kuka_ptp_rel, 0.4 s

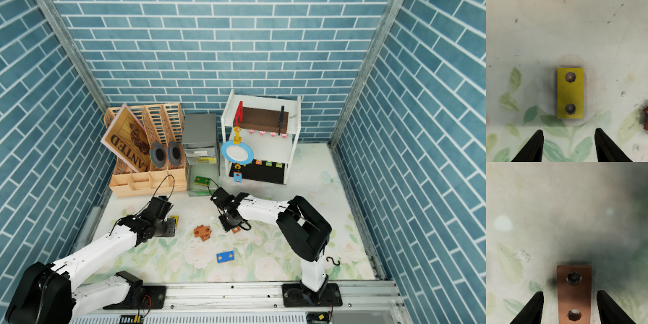R joints 49 108 68 -37 6 20, 263 -24 25, 22 12 -97, 48 -88 0, 53. L joints -24 66 33 -34 -10 -22, 234 231 54, 42 0 -91, 0 -100 0, 51. Camera -128 -60 894, 64 -1 -77, -1 -100 1

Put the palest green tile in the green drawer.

R: PTP_REL {A1 -0.02, A2 1.40, A3 -0.04, A4 0.40, A5 0.22, A6 0.32}
R: GRIP(53.8)
L: GRIP(51.0)
